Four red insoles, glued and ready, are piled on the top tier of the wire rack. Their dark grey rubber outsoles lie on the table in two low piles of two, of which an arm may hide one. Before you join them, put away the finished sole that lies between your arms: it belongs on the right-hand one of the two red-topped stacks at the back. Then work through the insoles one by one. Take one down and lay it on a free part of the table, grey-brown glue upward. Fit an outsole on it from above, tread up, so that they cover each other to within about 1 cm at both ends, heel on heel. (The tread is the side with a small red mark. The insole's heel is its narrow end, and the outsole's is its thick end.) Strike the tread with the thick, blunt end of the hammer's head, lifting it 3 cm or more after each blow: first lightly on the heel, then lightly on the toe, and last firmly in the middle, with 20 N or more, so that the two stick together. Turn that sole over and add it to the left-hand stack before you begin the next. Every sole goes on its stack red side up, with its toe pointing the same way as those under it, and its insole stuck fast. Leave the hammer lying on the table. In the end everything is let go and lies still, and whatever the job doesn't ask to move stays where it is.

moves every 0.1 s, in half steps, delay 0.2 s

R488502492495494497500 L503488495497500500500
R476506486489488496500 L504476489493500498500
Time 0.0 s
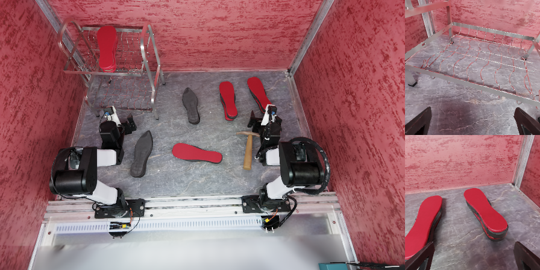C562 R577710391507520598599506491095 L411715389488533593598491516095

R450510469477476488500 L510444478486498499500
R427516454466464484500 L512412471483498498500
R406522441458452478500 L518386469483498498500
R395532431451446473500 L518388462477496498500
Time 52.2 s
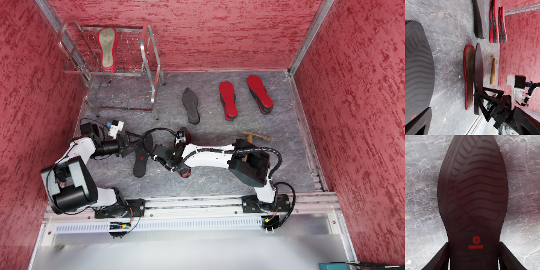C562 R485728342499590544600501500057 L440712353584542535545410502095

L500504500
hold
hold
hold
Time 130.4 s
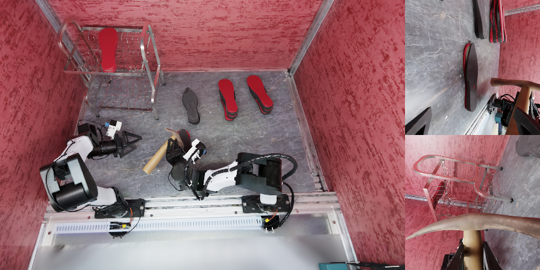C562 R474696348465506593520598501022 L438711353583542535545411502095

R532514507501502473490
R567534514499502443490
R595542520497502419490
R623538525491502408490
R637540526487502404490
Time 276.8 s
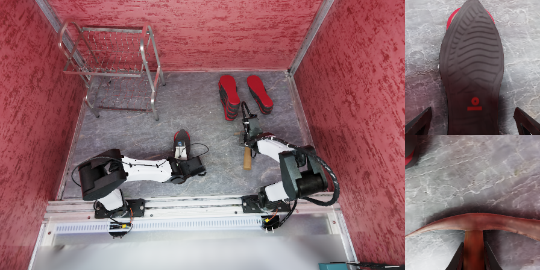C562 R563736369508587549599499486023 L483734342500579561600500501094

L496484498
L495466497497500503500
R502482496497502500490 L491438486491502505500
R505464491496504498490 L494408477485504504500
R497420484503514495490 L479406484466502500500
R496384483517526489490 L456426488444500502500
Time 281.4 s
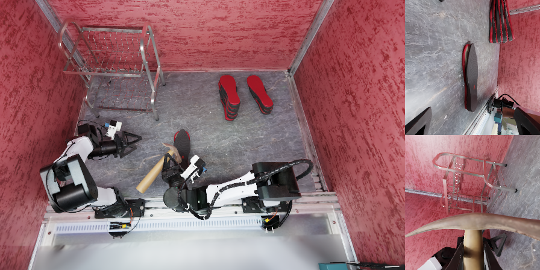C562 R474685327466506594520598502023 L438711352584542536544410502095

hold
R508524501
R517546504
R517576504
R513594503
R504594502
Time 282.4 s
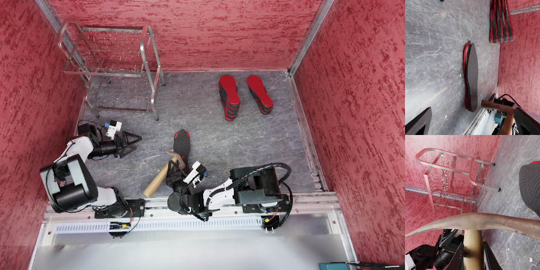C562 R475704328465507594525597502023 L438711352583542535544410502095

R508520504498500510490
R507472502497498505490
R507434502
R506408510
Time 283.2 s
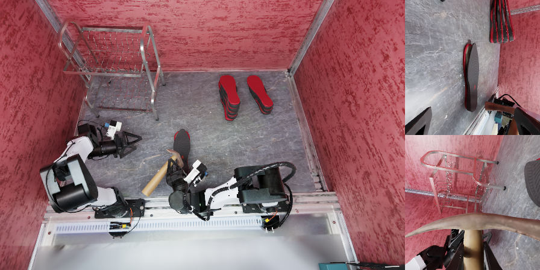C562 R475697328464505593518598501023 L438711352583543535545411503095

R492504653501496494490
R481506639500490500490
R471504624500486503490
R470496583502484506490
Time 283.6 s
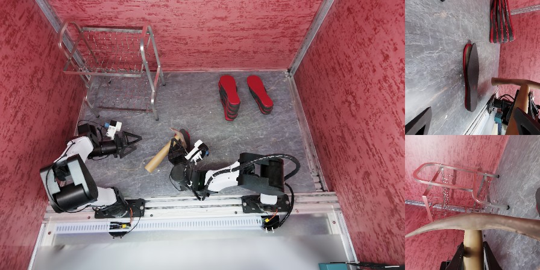C562 R478697352471508595523597499023 L438711352583543535545411503095

R470490551503484510490
R475496521505486512490
R478502508505490512490
R483522501504492515490
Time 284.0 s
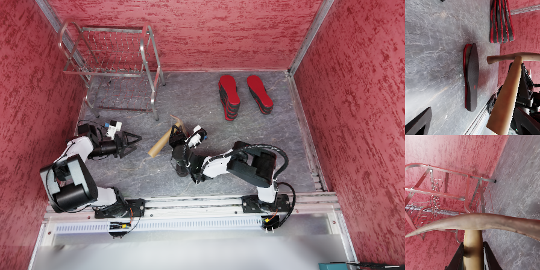C562 R477701366469511595526596498023 L438711352583543535545411503095

R488538502504494515490
R491550502504496515490
R496556501504496515490
R500528500506498516490
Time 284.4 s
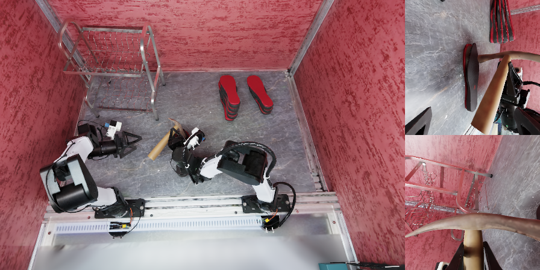C562 R474710367466511594527596498023 L438711352583543535545411503095

R502516499502496512490
R503474497499496506490
R502436496497496503490
R503408487497496503490
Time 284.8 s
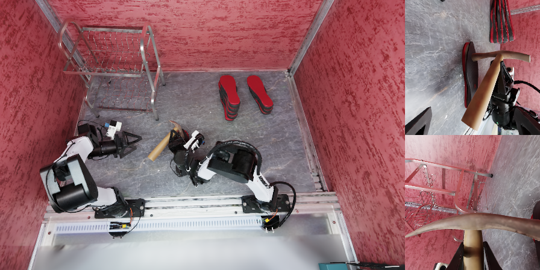C562 R474713367467506594522598501023 L438711352583543535545411503095

R503384479498496507490
R504386452501496510490
R502406425501498510490
R506434411499500506490
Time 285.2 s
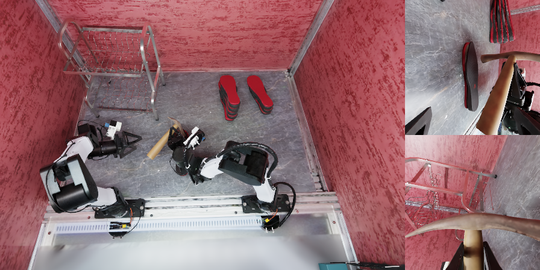C562 R474703366466508594524597500023 L438711352583543535545411503095

R514454410
R525470443498506504490
R529478473499510506490
R530484498498510507490
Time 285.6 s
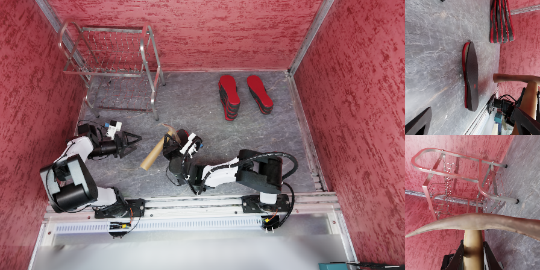C562 R471693350461507592523597502023 L438711352583543535545411503095

R529484507499510508490
R522586505499506508490
R519688505501504510490
R517672504499504508490
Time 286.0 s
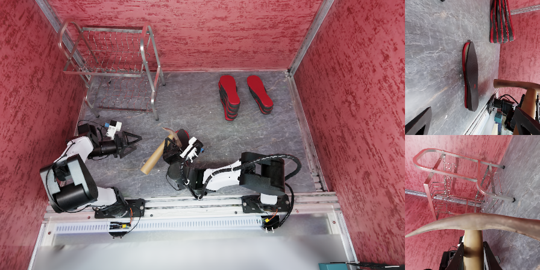C562 R472693348463508593524597502023 L438711352583543535545411503095

R520598502498502507490
R524452506498502507490
R521400506
R518388506
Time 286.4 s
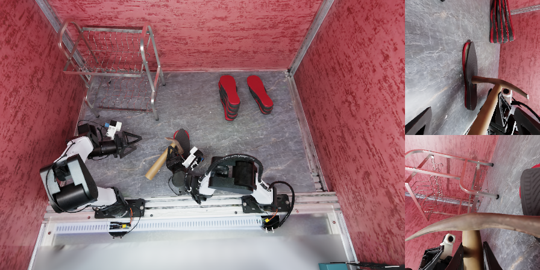C562 R472712347464505593520598503023 L438711352583543535545411503095

R512392505
R505444506
R502490506496500495490
R505502506
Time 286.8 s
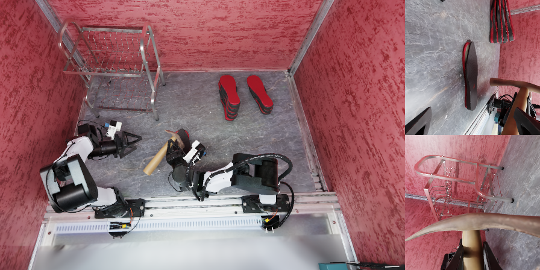C562 R474696347464504593519598503023 L438711352583543535545411503095

R502492506
R502486506498500507490
R502482506499500508490
R501480504499500508490
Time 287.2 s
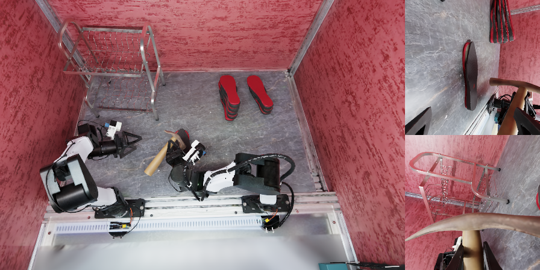C562 R474698347465508593525597501023 L438711352583543535545411503095

R500480503499500508490
R500482500501500507490
R500486500499500506490
R498492501
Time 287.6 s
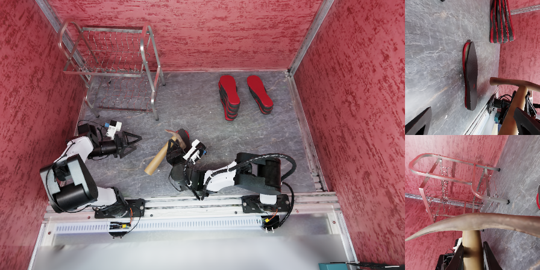C562 R475697348465508593523597501023 L438711352583543535545411503095

R498496501
hold
hold
hold
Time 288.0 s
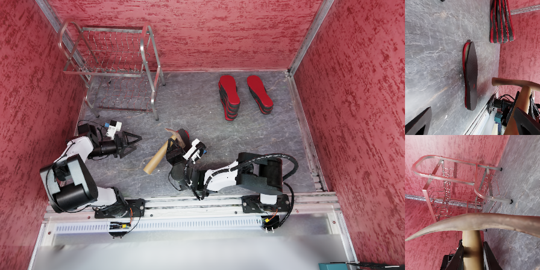C562 R475696348465507593521598501023 L438711352583543535545411503095

R515508503501500486490
R529516507501502476490
R567538512499502443490
R601566517496502414490
R632584520491502396490
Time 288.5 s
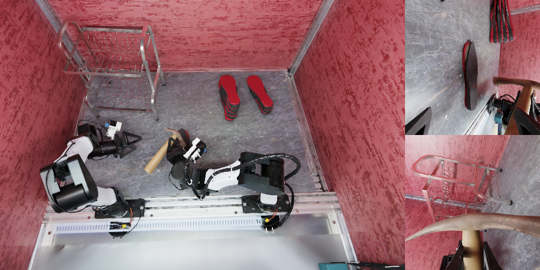C562 R476695349465508593524597501023 L438711352583543535545411503095

R644590523486502389490
R650590520477498391490 L507500499492504506500
R652590519471494394490 L516502497485508513500
R652590516464490397490 L535502495472516529500
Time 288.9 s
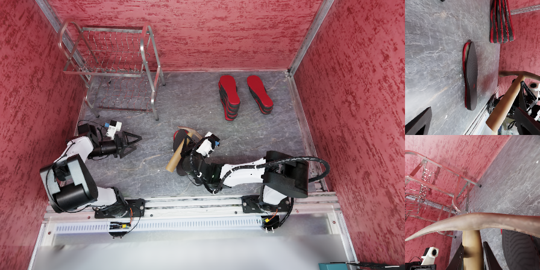C562 R494700354473523593558581496023 L438711352583543535545411503095

R652592511459488401490 L544502497461520543500
R650594508451484408490 L551502496457518557500
R649594503447482414490 L550508495456512568500
R646592503441480424490 L547512494461502575500
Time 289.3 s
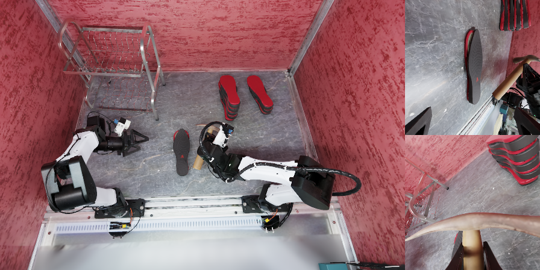C562 R516705360486545588584553487023 L446711351580557519557418505095

R642586501438476432490 L543514495469496578500
R634574508438478448490 L540516501482490578500
R624556514443478459490 L538518505493486579500
R600542526455482475490 L539514512508484575500
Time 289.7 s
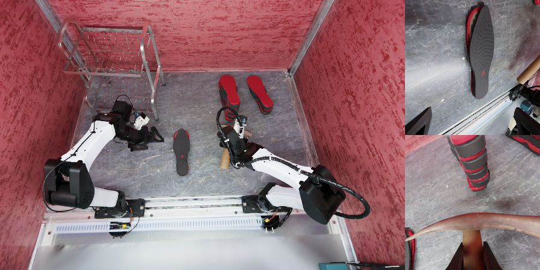C562 R542715364502569573595521478023 L458710349558581502581442504095

R581542534465484483490 L541510521521480571500
R552560522471484488490 L545506525533478564500
R530570511478486490490 L546502527542478556500
R510576499484488493490 L544498528548478545500
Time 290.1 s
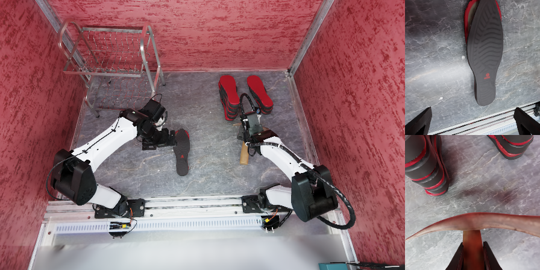C562 R561719370509581558597507475023 L469711347528596504596472499095

R501578494488490495490 L544494531554478536500
R501574489491492495490 L540492535552480524500
R504566486491496495490 L536490537550482516500
R507556484489496493490 L525488536542482509500
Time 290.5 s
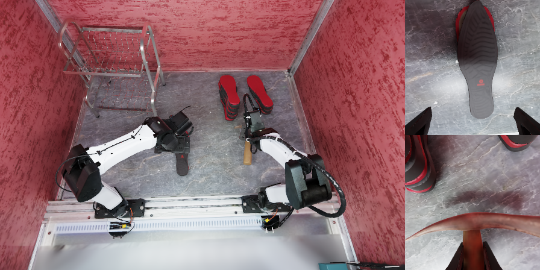C562 R563727371508584553598504479023 L478712345507597521600494496095

R507550481489498493490 L518490534535484507500
R507544481489498493490 L510492531525486505500
R509542479489498493490 L505496527518488503500
R507538481489498493490 L502496524514490504500
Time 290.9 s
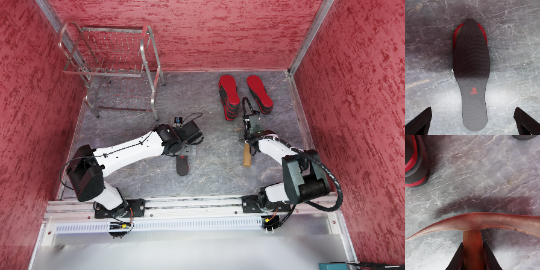C562 R563731371508585552598503480023 L482711347502593536600499498095

R507536481489498493490 L504498520513492503500
R507536481489498493490 L503498519510494502500
R509536479489498493490 L504498517510494502500
R507530481489498493490 L504498515508494501500
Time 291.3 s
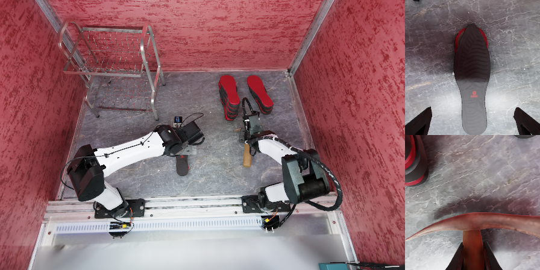C562 R563732371508585552598503480023 L482711348500592539600499500095

R505518488493500495490 L505496512506496501500
R503504497 L504494507
R504502499 L504494505
R504502499
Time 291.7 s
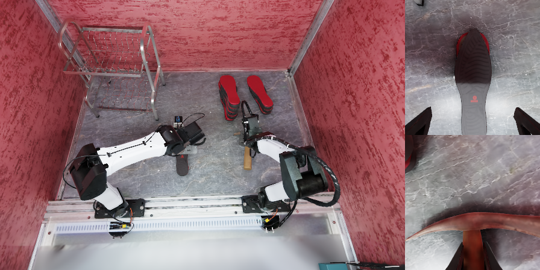C562 R563735368509587548598501481023 L482712350498591542600501503095

R504502499
R503502497
R504502499
R504502499
R504502499
R504502499
R504502499
R503502497
hold
R503502497
R504502499
R504502499
R503494497499500498540 L502506490
R502488496499500498540 L503510482500500500500
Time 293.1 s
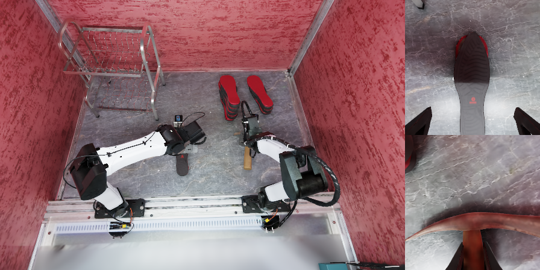C562 R563735369509587548598500481023 L483711350499590543600500503095

R498462494497500503540 L503524463
R487442490495498509535 L500536450500498497500
R466406494503504529528 L493546435
R452386496511510548512 L493542433503494497500
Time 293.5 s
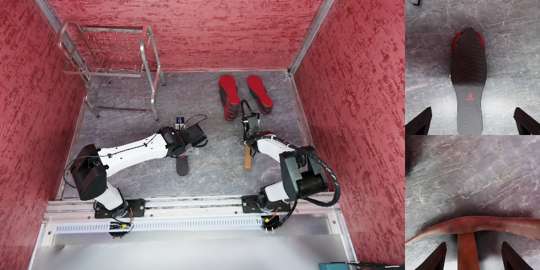C562 R565733370515585550598496478075 L484713347499591542600500501095

R434398490515516571500 L497532440505494493500
R419416484516518588500 L499526452508494491500
R409434482514516601500 L494528468509492492500
R403434487513512609500 L495526481508494494500
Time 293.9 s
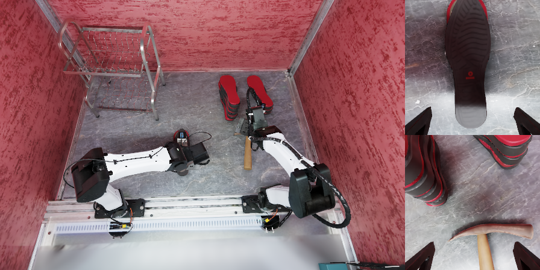C562 R561714374505579562595516472094 L485721335498592540600502499095

R397430492513506615500 L493528495508494494500
R393422493512502618500 L494532505506494495500
R388412494508492619500 L491534508506496498500
R388404494508486619500 L492536509504496499500
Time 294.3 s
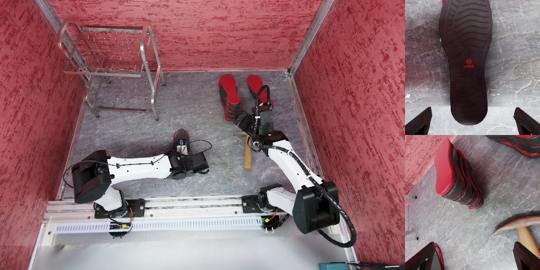C562 R552703375480566572575558467094 L485726331500591541600500500095

R390404493504476611500 L491538511
R396406491501470604500 L488538510
R406414487499466589500 L484534508
R416428484496464576500 L481530508504498505500
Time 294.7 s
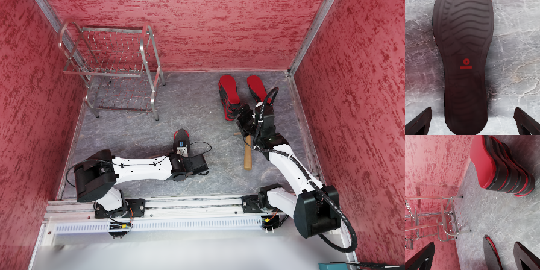C562 R539691378454544577536589471094 L486731332501591542600498501095

R431450477493466558500 L481522508502498506500
R443464472493468542500 L482516507502498506500
R457478471495472528500 L481510505502498506500
R466490469494474518500 L481508505504498505500
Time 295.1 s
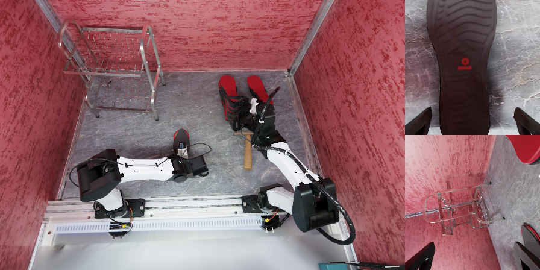C562 R531682380438525574508596473094 L486734332501591542600498501095

R472496469495476512500 L481508505502498506500
R473500468495478509500 L481508505502498506500
R474502469495478507500 L483508504
R476504471495478507500 L487506503
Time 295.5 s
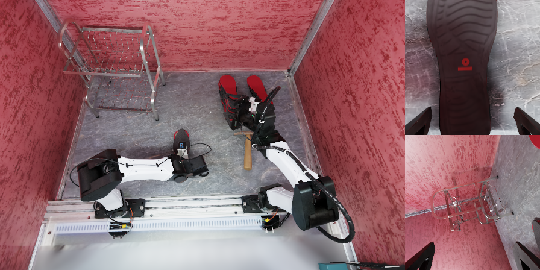C562 R530679380434521573501596473094 L485734332501591542600499501095

R478504471497480505500 L491502502
R482504476497484505500 L498500501
R487500482498488504500
R491492489501492502500
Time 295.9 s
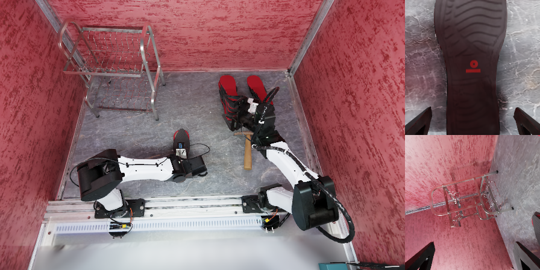C562 R528680378431521569501596472094 L483735332499590543600501502095

R495490494
R497492497
R500494500
hold
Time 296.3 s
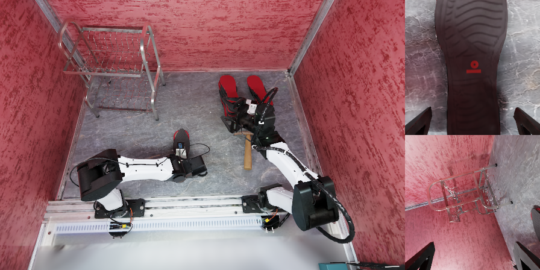C562 R527680377427521566501596471094 L483735332499590543600501502095

hold
hold
L500500500500500500460
L500500500500500500460
L500500500500500500460
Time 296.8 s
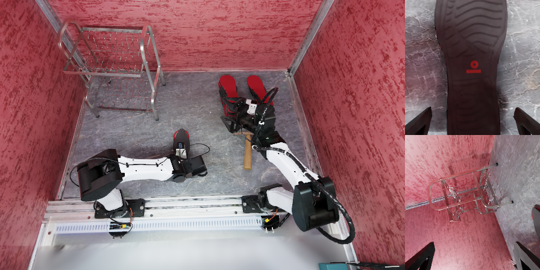C562 R526680376427520565501596471094 L483735332499590543600501502085

L500500500500500500479
L500500500500500500484
L500500500500500500486
L500500500500500500486
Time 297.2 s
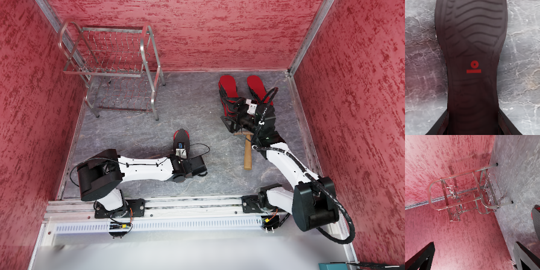C562 R526680376427520565501596471094 L483735332498590543600501502050

L500500500500500500486
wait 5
L499482498499500498490
L499464496497498500490
L519418507492490475490
L544374521490482448490
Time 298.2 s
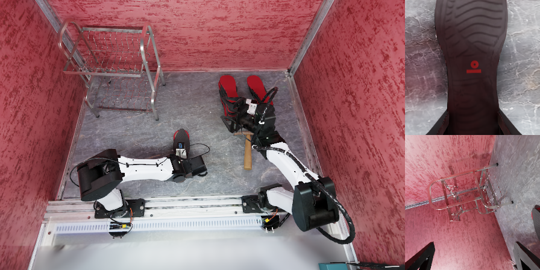C562 R526679376427520565501596472094 L483735332498590543600501502050

L560348544490470417490
L566342557492464403490
L563360560491466396490
L567370561491470393490
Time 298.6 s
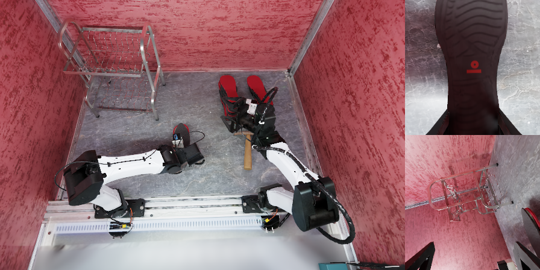C562 R526679376427520565501596472094 L486720337513591540597480512050

L572366565496476383490
L572358567501482379490
L569350567508488379490
L569334570515494378490
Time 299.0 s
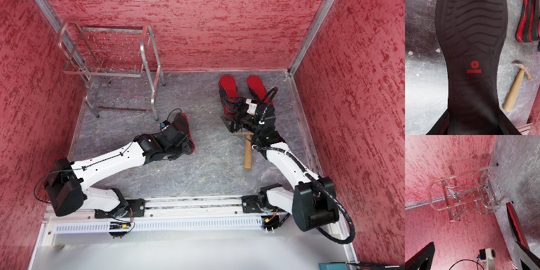C562 R527679376427520566501596472094 L491707348544580542574442533050

L566332567523500384490
L558332563528506390490
L552346553531510406490
L546366545531512419490
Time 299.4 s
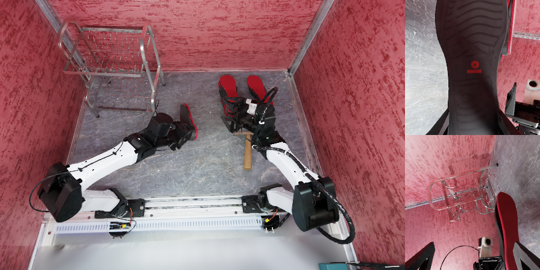C562 R527679376427520566501596472094 L496696359569553549537416540050

L537394529525512440490
L530412517522512455490
L522416505521512466490
L517422499521510472490
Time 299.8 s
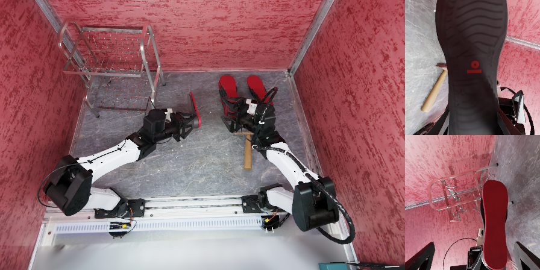C562 R527679376427520566501596472095 L500689367580530552511407536050

L515428496519510476490
L512434495519508479490
L512438495517508480490
L512440495519508482490
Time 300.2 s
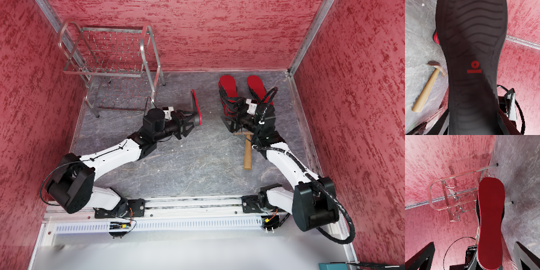C562 R527679376427520566501596472095 L501686368582525552507406534050

L509444495517508483490
L506452498514506486490
L504462499512504490490
L502472499509502492490
